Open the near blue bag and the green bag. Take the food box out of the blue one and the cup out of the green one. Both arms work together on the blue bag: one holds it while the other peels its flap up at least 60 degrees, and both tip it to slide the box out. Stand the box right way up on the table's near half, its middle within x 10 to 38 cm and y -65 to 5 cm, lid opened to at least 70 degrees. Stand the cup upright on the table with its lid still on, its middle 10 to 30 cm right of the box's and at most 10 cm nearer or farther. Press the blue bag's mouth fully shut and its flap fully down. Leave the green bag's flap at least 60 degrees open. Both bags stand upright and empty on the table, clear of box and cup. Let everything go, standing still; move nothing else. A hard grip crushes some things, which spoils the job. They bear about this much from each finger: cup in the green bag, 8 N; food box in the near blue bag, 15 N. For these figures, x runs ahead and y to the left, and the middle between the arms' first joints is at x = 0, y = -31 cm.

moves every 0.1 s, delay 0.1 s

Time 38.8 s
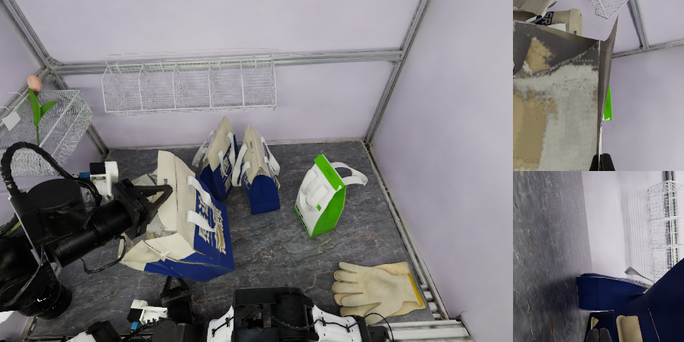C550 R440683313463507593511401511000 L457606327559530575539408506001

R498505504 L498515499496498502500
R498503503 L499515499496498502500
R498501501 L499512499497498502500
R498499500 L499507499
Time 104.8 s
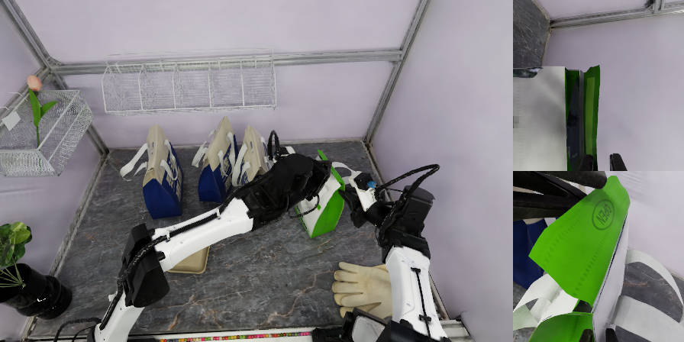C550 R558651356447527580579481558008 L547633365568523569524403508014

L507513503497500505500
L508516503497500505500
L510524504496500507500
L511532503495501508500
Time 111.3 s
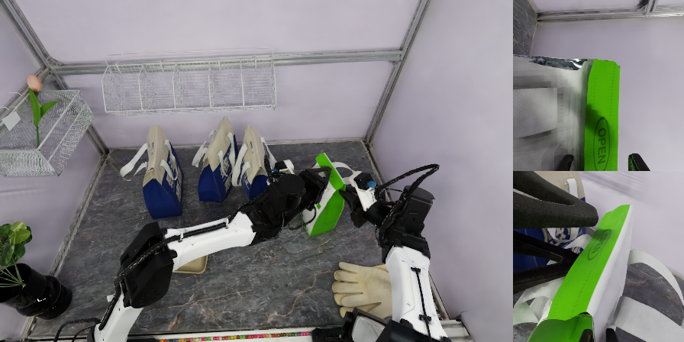C550 R558651357448528581580481558008 L548641364571510570509401505038

L500498499
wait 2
L501497500500501500495
L502496500500501500495
L503495500500501500489
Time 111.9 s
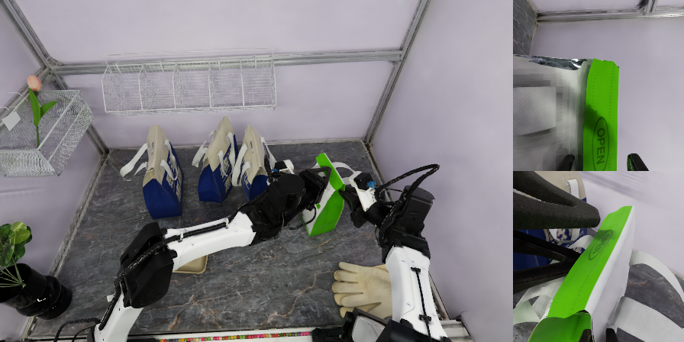C550 R558651357448528581579481558008 L547641364571510570509401504037

R502500500 L504496500500501500492
R502501501 L504496500500501500488
R502501501 L503493500500501500491
L503492500501500499486
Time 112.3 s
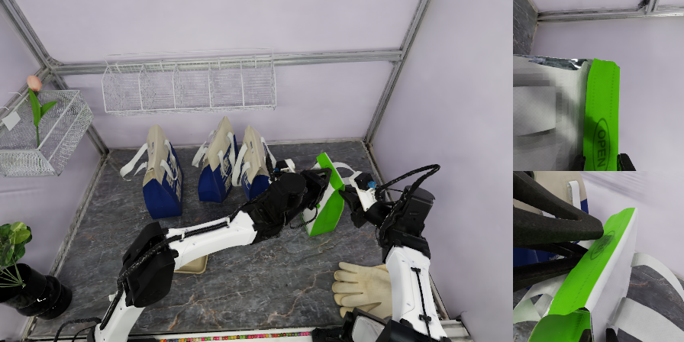C550 R558651356447527580579481558008 L548641365571511570510401505021

L502489499501500498491
L501487500502500497486
L500487500502500497489
R498501499 L501490499501501498493
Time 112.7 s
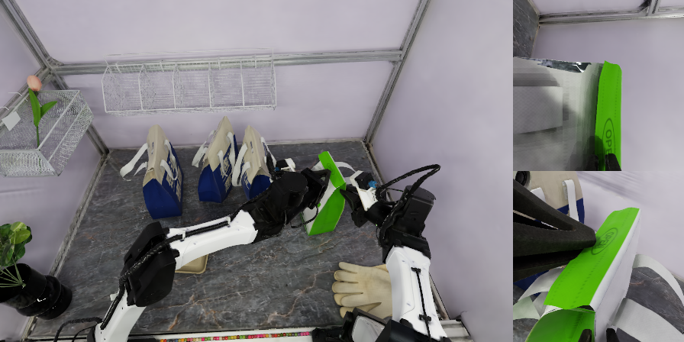C550 R559651357449527582580480556009 L548641366570510571510401504006

R495502498 L501497498
R495502497 L501498497
R495502497 L501498497
R495502498 L501498497
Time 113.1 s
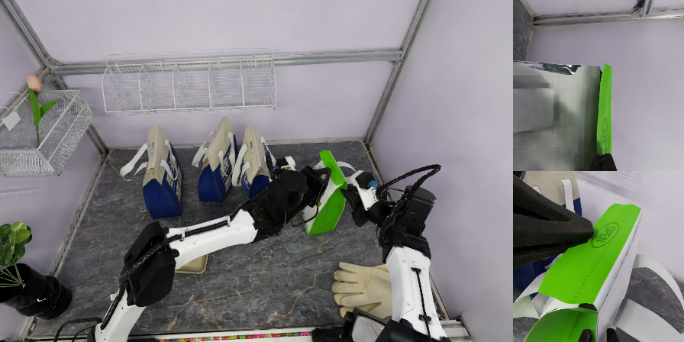C550 R559651357450527582580480556009 L548639366570509571510401503003

R495502498 L501499498
R495502498 L501499498
R495502497 L501499498
R495502497 L501499497
R495502497 L501499498
R495502497 L501499498
R495502497 L501499498
R495502498 L501499498
R495502498 L501499498
R495502497 L501499498
R495502497 L501498498499501501514
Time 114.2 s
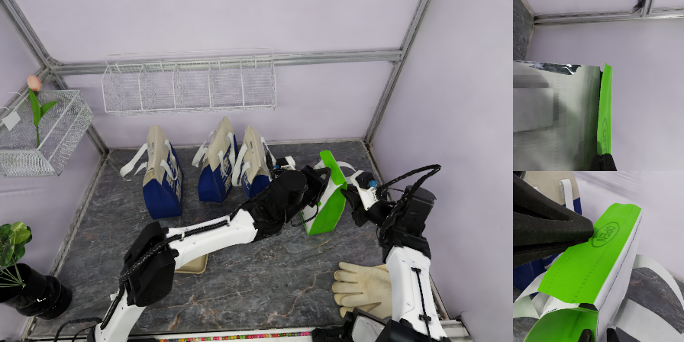C550 R559651357450527582580480556009 L548639366570509571509401503003

R495502497 L501497499499501502510
R495502498 L503497500500501502507
R504500501 L502498504502498503500
R506500503500504499500 L502501506503497503500
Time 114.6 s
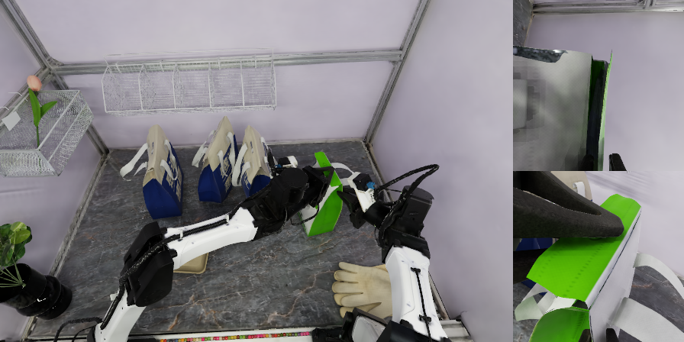C550 R556651356445527579578482560008 L550638364574510567508401507013

R507500503500504499500 L502506509503495504500
R508500503500505499500 L501509509504495503495
R507500503500504499500 L500509509504495503495
R506500503501504499500 L499507509504495502490
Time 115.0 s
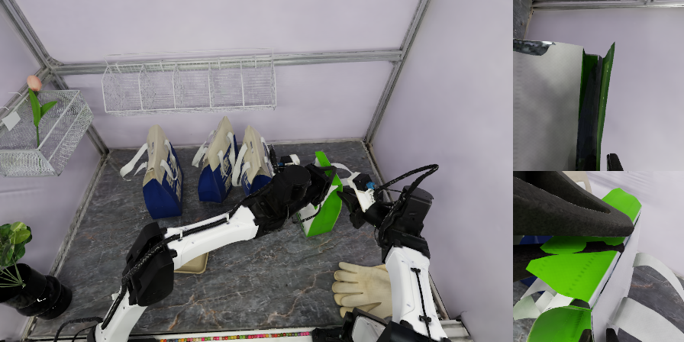C550 R556651356445527579578482560008 L551637364574512566509401508008

R506500503501503499500 L498506508504495502494
R505501502500503499500 L498505508504495501500
R505503502 L499506507503495501500
R503503502 L499506507503495501500
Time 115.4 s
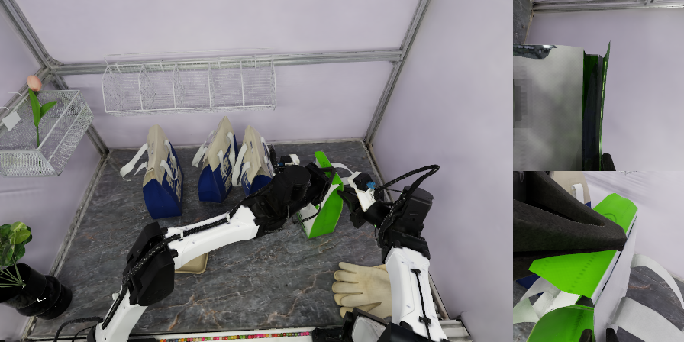C550 R556650356446526580578481559008 L551637364574512567510401507002

R503502501 L498506506503496502499
R502502501 L498506505502497502499
R501502500 L497505505502497503499
R500502500 L497505504501498503499
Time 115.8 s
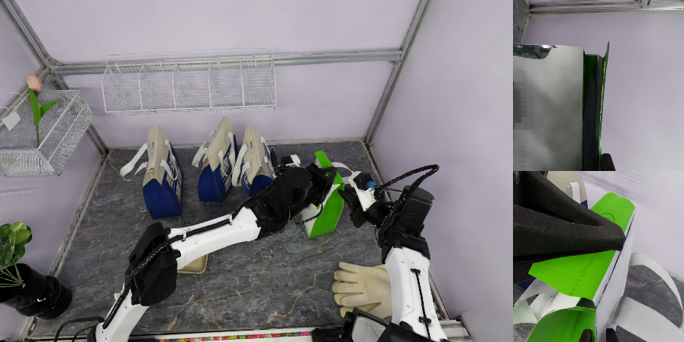C550 R557651356447527581579480558008 L552637365573510568508400506002

L497505504501498503499
L497505504
L497504504
L498504503
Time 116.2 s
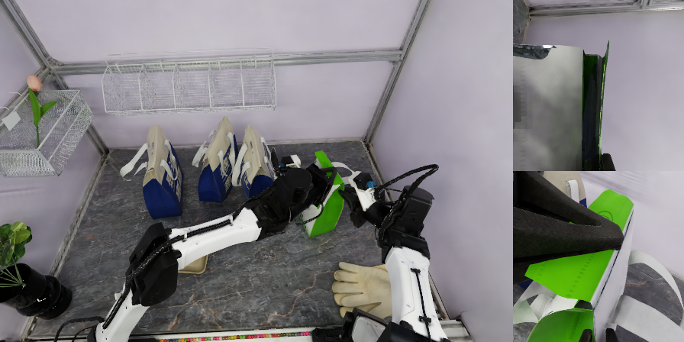C550 R557651357448527581579481558008 L552638365572509569509401504002

L498504501
L499503501
L499504501
L499503501
L499503501
L499503501
L499503501
L499503501
L499503501
L499503501
R500500500501499501518 L499503501
